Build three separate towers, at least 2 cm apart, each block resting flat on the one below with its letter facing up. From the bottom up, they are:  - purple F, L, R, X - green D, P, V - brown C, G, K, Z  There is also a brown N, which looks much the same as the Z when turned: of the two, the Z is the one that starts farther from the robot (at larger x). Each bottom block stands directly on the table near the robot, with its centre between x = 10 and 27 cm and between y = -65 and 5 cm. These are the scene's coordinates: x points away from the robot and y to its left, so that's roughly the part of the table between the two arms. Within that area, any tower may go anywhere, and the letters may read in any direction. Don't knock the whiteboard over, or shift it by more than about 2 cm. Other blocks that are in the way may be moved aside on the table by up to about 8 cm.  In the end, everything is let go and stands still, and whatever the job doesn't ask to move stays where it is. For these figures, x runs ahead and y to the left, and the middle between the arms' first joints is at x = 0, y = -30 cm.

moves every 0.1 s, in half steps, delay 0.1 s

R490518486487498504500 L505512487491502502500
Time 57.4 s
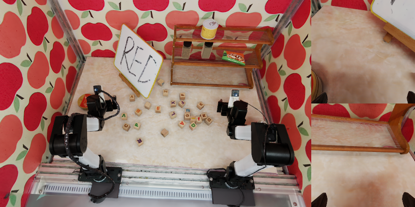C560 R598716380520539590598486484095 L430722388501549587600494502095

R483538470474494509500 L507524473481504503500
R467524451463490511500 L521516453471508505500
R450498440459486512500 L534498437464514505500
R454486451469486510500 L532486449473512505500
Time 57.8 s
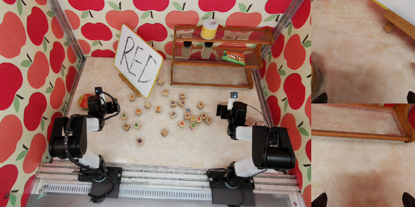C560 R596719374517553583598487488095 L433725382503559581600494500095

R452480454469486510500 L532474449473514505500
R451490446463486511500 L535472444468514506500
R444484440459484511500 L541462437468516506500
R434456439463482511500 L551444426466520510500
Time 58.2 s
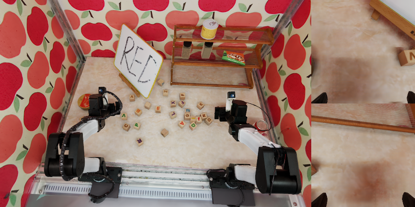C560 R588714367508564577599489498095 L439718376509567574600495493095

R429444433464480509500 L553444412459522511500
R430450432462482509500 L554448411459522512500
R436460431462484507500 L548456411461520513500
R449476437464488505500 L533472421465516514500
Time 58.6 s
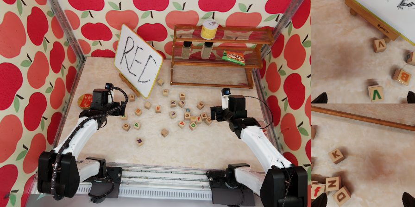C560 R577704361498573568599493511095 L449707366515576563598497480095

R451478436465488503500 L535474423467516514500
R447472437467486504500 L538468428471516513500
R453470448473488503500 L534466439478514510500
R452472452473488503500 L531468447480512510500
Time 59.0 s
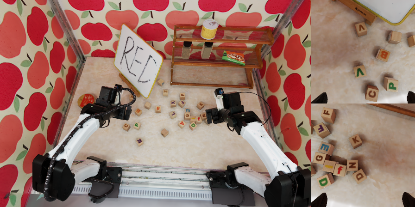C560 R569699354492582557598495521095 L458701357518585550595499468095

R456482455473490501500 L526476452482510511500
R457484459475490501500 L526478458484508509500
R470486468482494501500 L516484468486506508500
R474486475485496501500 L510488478491502506500
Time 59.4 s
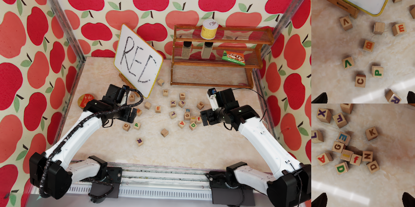C560 R562697349489588547596497528095 L463698351518589543592500461095

R475486481487498502500 L507488483493502507500
R474484485491498502500 L511486484495504505500
R478484490493498503500 L510484488497504504500
R481484490493498503500 L510484492
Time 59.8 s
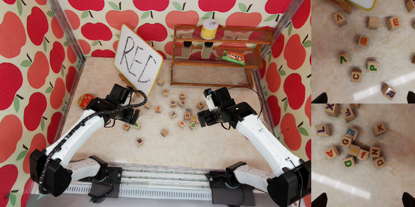C560 R559696347488590542595499530095 L465697349517590539591501458095

R483484495 L509486494499502504500
R480482498497498504500 L511484496500504502500
R480484498 L511484498
R486486499 L504486499
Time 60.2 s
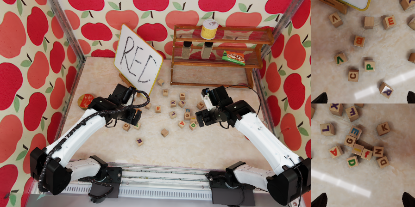C560 R556695347487590541595499532095 L467696349518590539590501456095

R490488498 L502488500
R494488499 L498490500
R494488499 L498490500
R494488499 L498490500
R494488499 L498488500
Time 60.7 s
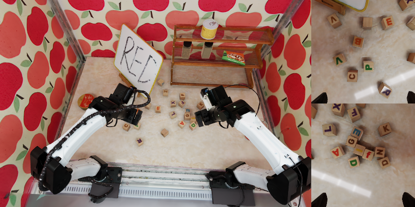C560 R556695347487590541595499532095 L468696349518591538589501455095

R494490499 L498492500
R496496499 L498496498
hold
hold
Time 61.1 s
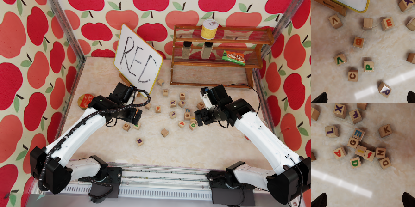C560 R555694347486590541595500531095 L468695348518591539590501456095

hold
hold
hold
R492494511500492502460
R483488523500484502460
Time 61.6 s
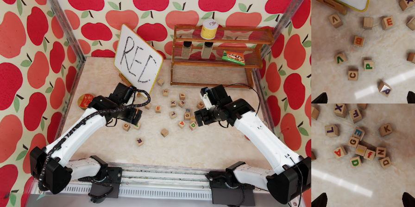C560 R555694347486590540595501531076 L468695348517591539590502456095

R471486547500478502472
R463490564500474500493
R466496569500476498500
R468504573502476498500
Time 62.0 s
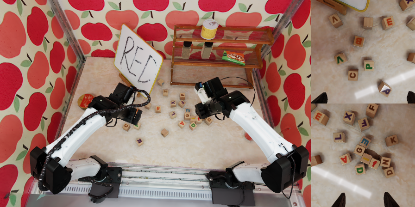C560 R549692356481591536591502541049 L468695348517591539590502456095

R467510577504478499500
R466514583506478499500
R465524585506478499500
R468532583504478499500
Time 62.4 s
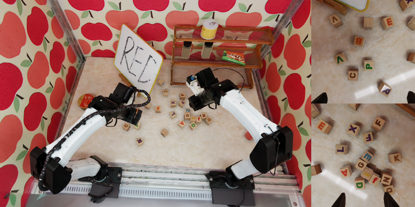C560 R543695367479592533587502549049 L468695348517591539590502456095

R470536580504480501500
R474546574504480501500
R475554568504480499500
R478556563502482498500
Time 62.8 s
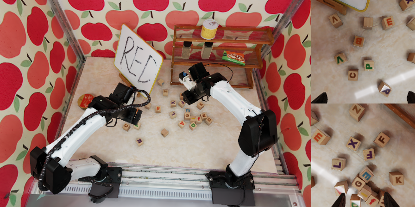C560 R538703377477593530582502557049 L468695348517591539590502456095

R482564553502482498500
R487564544502482500500
R494560533502484500500
R499544528502486500500
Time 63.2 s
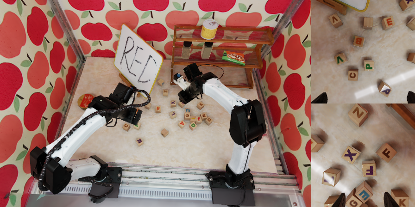C560 R535713383476593527578502563049 L468695348517591539590502456095

R500540520502488500500
R503536515502490500500
R504536513502492500500
R506538509502492500500
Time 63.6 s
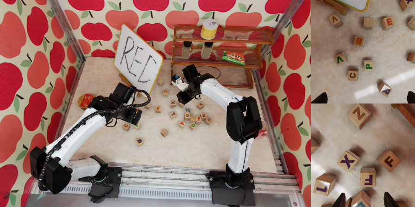C560 R533717385475593527575502566049 L468695348517591539590502456095

R509542504500494500500
R510540500
R510538500
R510538500
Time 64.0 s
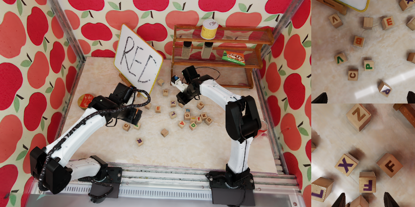C560 R533720386474593527574501567049 L468695348517591539590502456095

R511540498
R511538498
R511532498
R511526498
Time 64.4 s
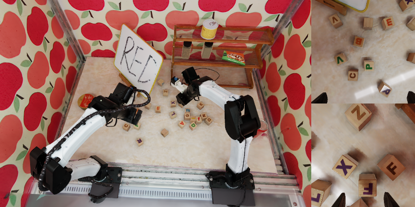C560 R533722386474593527574501567049 L468695348517591539590502456095

R511524496
R511524496
R511522496
R506514499
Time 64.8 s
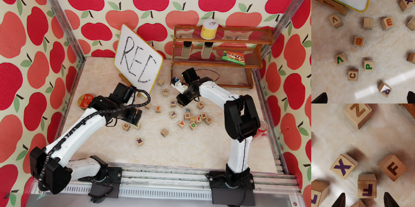C560 R534724386474593526574501567049 L468695348517591539590502456095

R502506498
hold
hold
hold
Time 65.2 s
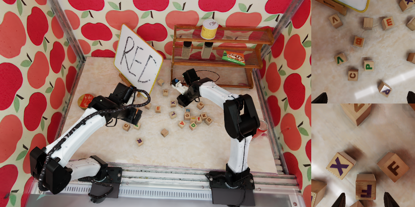C560 R534725386474593526574502568049 L468695348517591539590502456095

hold
R499512504502502500500
R500524508504504501500
R500526510
R500526508
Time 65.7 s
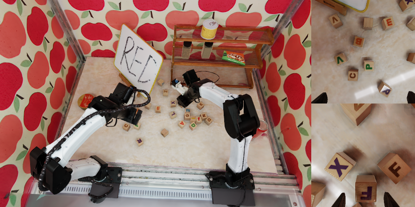C560 R534728386474593527574501568049 L468695348517591539590502456095

R501524506
R501522504
R502520502500504498500
R501516504
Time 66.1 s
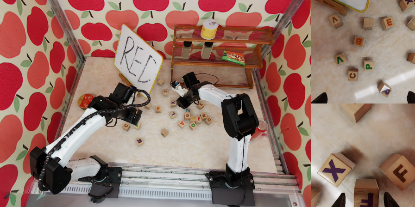C560 R534731386474593527573501568049 L468695348517591539590502456095

R504516501498504498500
R505518497496504497500
R505518495496504497500
R505514497
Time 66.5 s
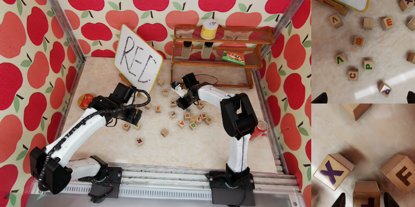C560 R534733386474593526574502568049 L468695348517591539590502456095

R504508499
R504504501
R502504500
R502504500
R502504500
R504504501
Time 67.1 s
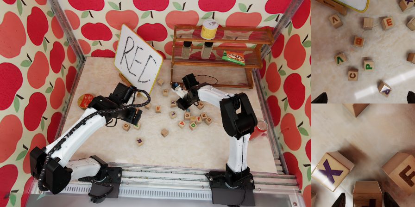C560 R535733385474593526574502567049 L468695348517591539590502456095

hold
hold
hold
hold
